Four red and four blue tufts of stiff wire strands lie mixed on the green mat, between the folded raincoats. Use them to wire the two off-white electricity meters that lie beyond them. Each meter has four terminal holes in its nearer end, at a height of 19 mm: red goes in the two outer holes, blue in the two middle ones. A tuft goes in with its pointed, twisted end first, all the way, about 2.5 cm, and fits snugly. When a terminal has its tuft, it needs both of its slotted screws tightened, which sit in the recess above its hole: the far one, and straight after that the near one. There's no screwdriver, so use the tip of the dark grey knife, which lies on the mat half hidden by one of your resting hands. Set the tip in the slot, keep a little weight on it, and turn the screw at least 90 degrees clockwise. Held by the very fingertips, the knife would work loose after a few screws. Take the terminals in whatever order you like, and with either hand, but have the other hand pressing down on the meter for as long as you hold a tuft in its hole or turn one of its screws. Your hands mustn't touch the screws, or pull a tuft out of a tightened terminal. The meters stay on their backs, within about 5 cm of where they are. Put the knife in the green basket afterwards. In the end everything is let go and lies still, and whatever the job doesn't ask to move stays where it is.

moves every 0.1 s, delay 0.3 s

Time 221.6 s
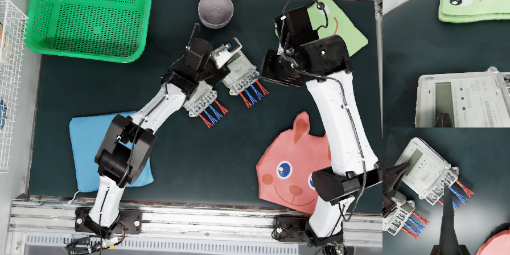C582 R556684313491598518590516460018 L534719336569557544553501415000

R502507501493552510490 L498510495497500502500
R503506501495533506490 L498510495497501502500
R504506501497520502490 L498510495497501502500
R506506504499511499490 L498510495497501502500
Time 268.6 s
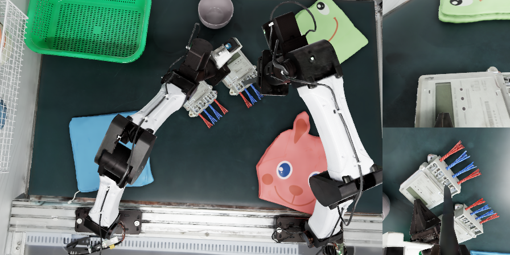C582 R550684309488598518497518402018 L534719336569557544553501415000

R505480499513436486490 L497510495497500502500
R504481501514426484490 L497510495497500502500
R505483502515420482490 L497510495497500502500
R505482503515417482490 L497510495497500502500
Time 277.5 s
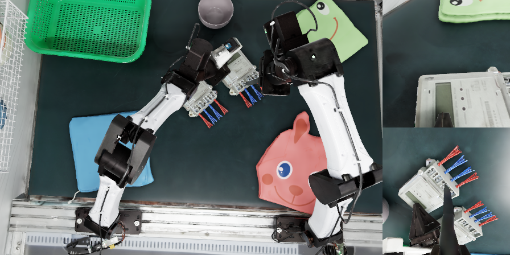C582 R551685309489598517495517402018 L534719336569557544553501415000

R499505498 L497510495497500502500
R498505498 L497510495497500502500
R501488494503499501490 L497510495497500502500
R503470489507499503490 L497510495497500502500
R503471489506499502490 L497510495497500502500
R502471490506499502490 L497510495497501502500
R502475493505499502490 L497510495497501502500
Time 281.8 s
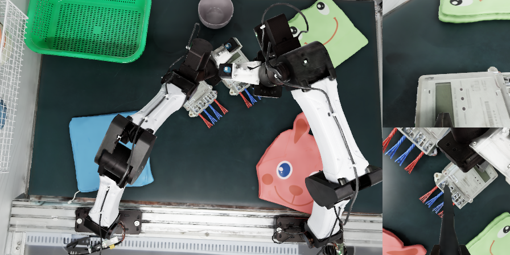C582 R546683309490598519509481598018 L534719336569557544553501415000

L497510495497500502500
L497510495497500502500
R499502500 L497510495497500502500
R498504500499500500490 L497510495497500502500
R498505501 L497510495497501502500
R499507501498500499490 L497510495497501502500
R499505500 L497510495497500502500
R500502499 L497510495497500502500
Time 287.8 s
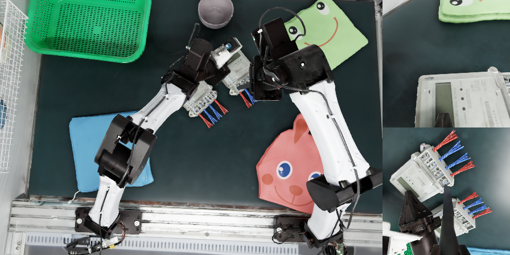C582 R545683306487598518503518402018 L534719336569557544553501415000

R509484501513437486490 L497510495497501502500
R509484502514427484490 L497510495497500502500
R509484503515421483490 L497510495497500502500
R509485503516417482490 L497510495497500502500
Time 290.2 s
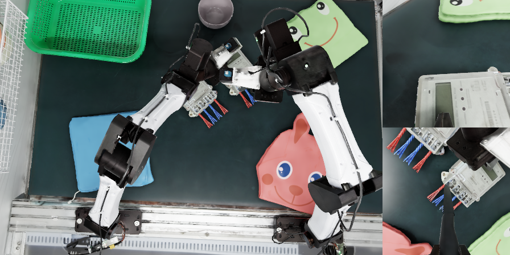C582 R546683306490598517510484598018 L534719336569557544553501415000

R504500507 L497510495497500502500
R504500506 L497510495497500502500
R503500505 L497510495497500502500
R502500503 L497510495497500502500
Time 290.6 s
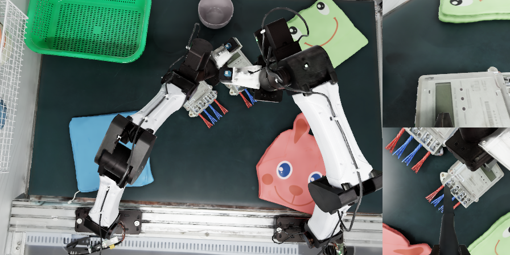C582 R546683306490598518510483598018 L534719336569557544553501415000

R500499502 L497510495497500502500
L497510495497500502500
L497510495497501502500
R500498501 L497510495497501502500
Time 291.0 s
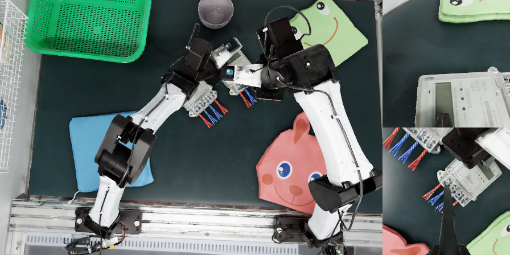C582 R547683307490598518510482598018 L534719336569557544553501415000

R500498500 L497510495497500502500
R500498500 L497510495497500502500
L497510495497500502500
L497510495497500502500
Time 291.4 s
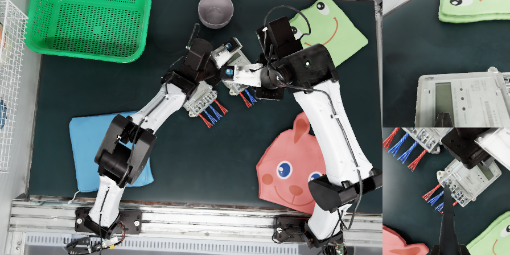C582 R547683308490598519510482598018 L534719336569557544553501415000

L497510495497500502500
R500500500499500500490 L497510495497500502500
R500502501 L497510495497501502500
R500504501 L497510495497501502500
R501508500497500499490 L497510495497500502500
R500508500497500499490 L497510495497500502500
R500507499 L497510495497500502500
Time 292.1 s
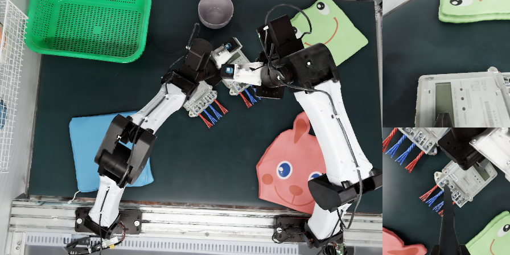C582 R547682308490597520510481598018 L534719336569557544553501415000

R500504498 L497510495497500502500
R500502497 L497510495497500502500
R500502497 L497510495497500502500
R500502498 L497510495497501502500
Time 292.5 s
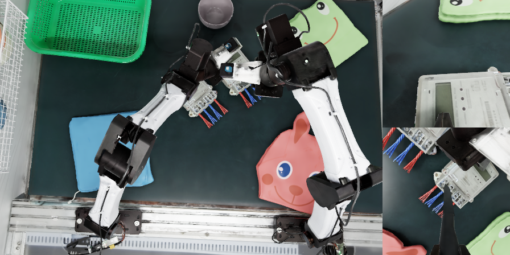C582 R546684309490598519510482598018 L534719336569557544553501415000

R500502498 L497510495497501502500
R500502498 L497510495497500502500
R500502498 L497510495497500502500
R500502498 L497510495497500502500
R500502498 L497510495497500502500
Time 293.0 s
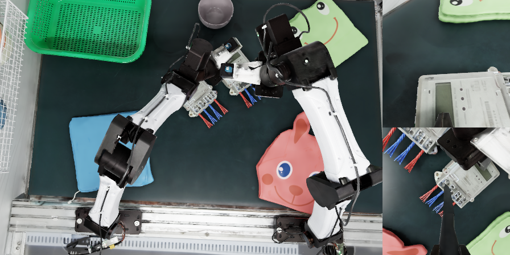C582 R547684309490598518510482598018 L534719336569557544553501415000

R500502499 L497510495497500502500
R500502499 L497510495497500502500
R500502499 L497510495497501502500
R500502499 L497510495497501502500
R500502499 L497510495497500502500
R500500498 L497510495497500502500
R501498497 L497510495497500502500
R501497497500500500490 L497510495497500502500
R501495496 L497510495497500502500
R501496496 L497510495497501502500
R501496495 L497510495497501502500
R501496495 L497510495497500502500
R501496495 L497510495497500502500
R501495495 L497510495497500502500
R501495495 L497510495497500502500
R501495495 L497510495497500502500
R502495495 L497510495497501502500
R502494495 L497510495497501502500
R502494496 L497510495497500502500
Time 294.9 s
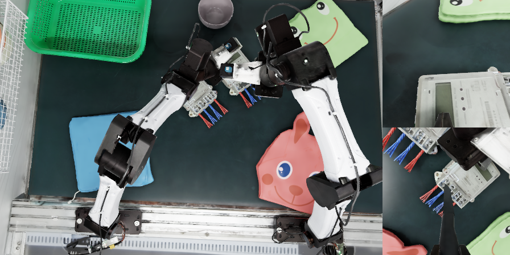C582 R547684309491598518510483598018 L534719336569557544553500415000

R501495496 L497510495497500502500
R499495502 L497510495497500502500
R497495506504500501490 L497510495497500502500
R498495507504500501490 L497510495497500502500
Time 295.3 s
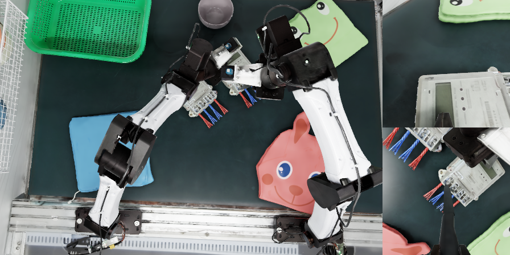C582 R548684306492599515510486598018 L534719336569557544553500415000

R498496507504500501490 L497510495497501502500
R498497507503500501490 L497510495497501502500
R498497506503500501490 L497510495497500502500
R499498504 L497510495497500502500
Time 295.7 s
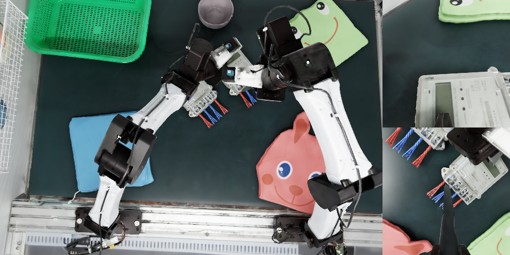C582 R548684306492598515510486598018 L534719336569557544553500415000

R499499503 L497510495497500502500
L497510495497500502500
L497510495497500502500
L497510495497500502500
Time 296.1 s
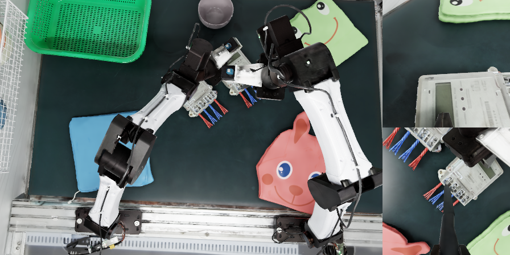C582 R547683308491598518510483598018 L534719336569557544553500415000

L497510495497501502500
R500502500 L497510495497501502500
R499503500 L497510495497500502500
R499504500499499500490 L497510495497500502500
R499506500 L497510495497500502500
R499506499 L497510495497500502500
R499506499 L497510495497500502500
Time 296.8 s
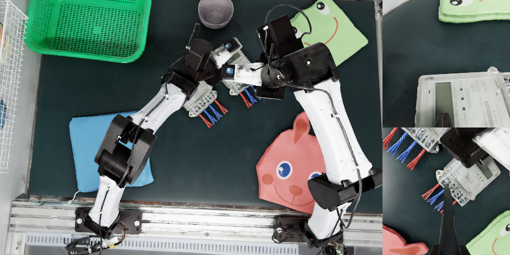C582 R547683308491598519510482598018 L534719336569557544553500415000

R499506499 L497510495497500502500
R500506499 L497510495497501502500
R500506499 L497510495497501502500
R500506499 L497510495497500502500
R499506499 L497510495497500502500
R499505499 L497510495497500502500
R499504499 L497510495497500502500
R499504500 L497510495497500502500
R499503500 L497510495497500502500
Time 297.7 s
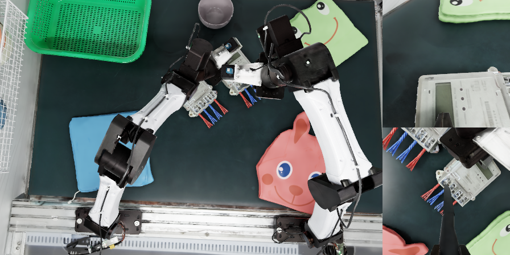C582 R547683308491598518510483598018 L534719336569557544553500415000

R499502500 L497510495497501502500
R499502500 L497510495497501502500
R499502500 L497510495497500502500
R499502500 L497510495497500502500
R499502500 L497510495497500502500
R499502500 L497510495497500502500
L497510495497500502500
R500502500 L497510495497500502500
R500502500 L497510495497501502500
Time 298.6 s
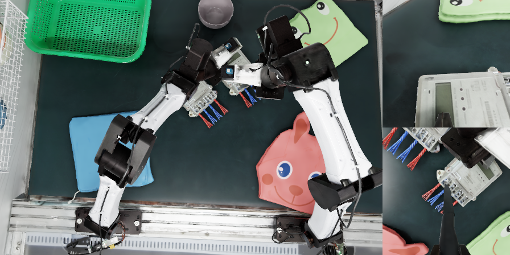C582 R547684308490598518510483598018 L534719336569557544553500415000

R500502501 L497510495497501502500
R501500500 L497510495497501502500
R502498500 L497510495497500502500
R503498500 L497510495497500502500
R503498501500501499490 L497510495497500502500
R502498502 L497510495497500502500
R502498502 L497510495497500502500
R502498502 L497510495497500502500
R502498502 L497510495497501502500
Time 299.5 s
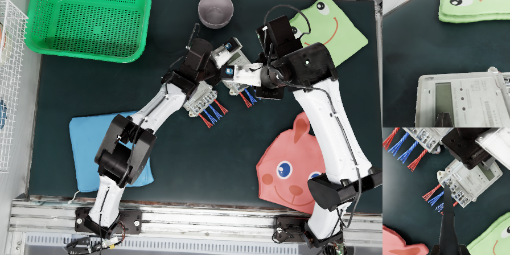C582 R547684308490598518509483598018 L534719336569557544553500415000

R502498502 L497510495497501502500
R502498502 L497510495497500502500
R502498501 L497510495497500502500
R502498501 L497510495497500502500
R502498500 L497510495497500502500
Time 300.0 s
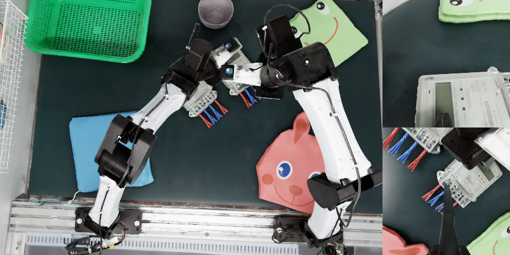C582 R547684308490598518509483598018 L534719336569557544553500415000

R502498500 L497510495497500502500
R502498500 L497510495497500502500
R502498500 L497510495497501502500
R501498500 L497510495497501502500
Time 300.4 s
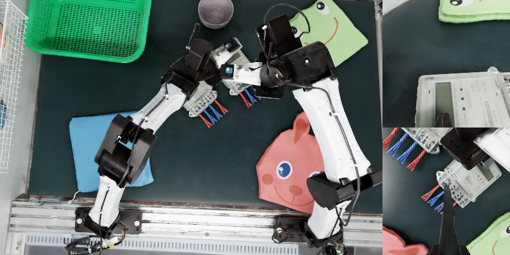C582 R547684308491598518509483598018 L534719336569557544553500415000

L497510495497500502500
L497510495497500502500
R500499500500508502490 L497510495497500502500
R500500500499516504490 L497510495497500502500
R499501500499515503490 L497510495497500502500
R500502500498510502490 L497510495497501502500
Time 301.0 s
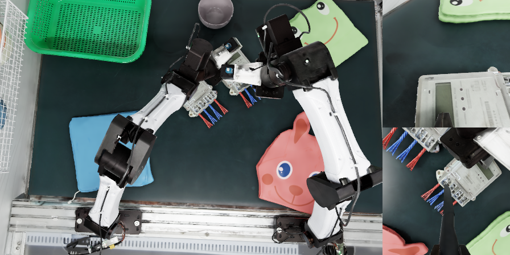C582 R547684308491598518512483598018 L534719336569557544553500415000

R500503499498506501490 L497510495497501502500
R499504500499503501490 L497510495497500502500
R499503501 L497510495497500502500
R499503501 L497510495497500502500
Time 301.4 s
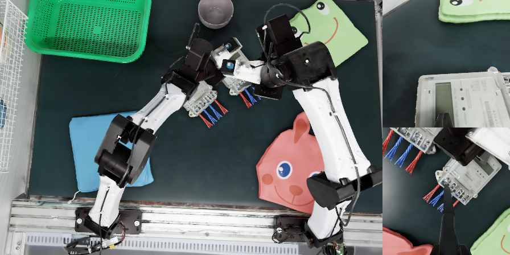C582 R547684308491598518521485596018 L534719336569557544553500415000

R499504500 L497510495497500502500
R499504499 L497510495497500502500
R499504499 L497510495497501502500
R499503499 L497510495497501502500
R499503499 L497510495497500502500
R499503499 L497510495497500502500
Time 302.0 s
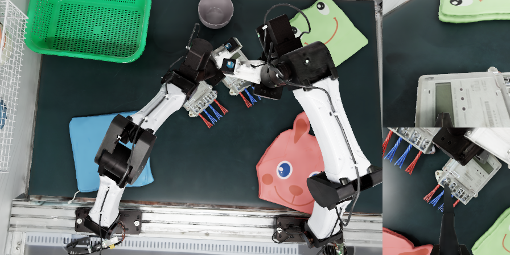C582 R547684308491598518522485596018 L534719336569557544553500415000

R499503500 L497510495497500502500
R499503500 L497510495497500502500
R499503500 L497510495497500502500
R499503500 L497510495497500502500
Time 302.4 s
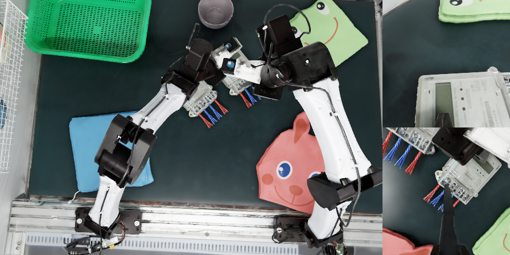C582 R547684308491598518523485596018 L534719336569557544553500415000

R499503500 L497510495497501502500
R499503500 L497510495497501502500
R499503500 L497510495497500502500
R499501499 L497510495497500502500
R498498498 L497510495497500502500
R498499498 L497510495497500502500
R498499498 L497510495497500502500
R497499498 L497510495497501502500
R497499498 L497510495497501502500
R497499498 L497510495497500502500
R498499498 L497510495497500502500
R498499499 L497510495497500502500
R498499499 L497510495497500502500
R498499500 L497510495497500502500
R498499500 L497510495497501502500
R498499500 L497510495497501502500
R498499500 L497510495497500502500
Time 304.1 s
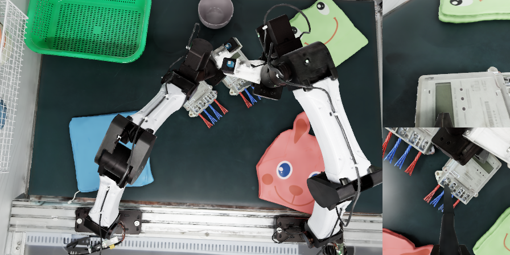C582 R547684308491598518524485596018 L534719336569557544553500415000

R498499500 L497510495497500502500
R498499500 L497510495497500502500
L497510495497500502500
L497510495497500502500
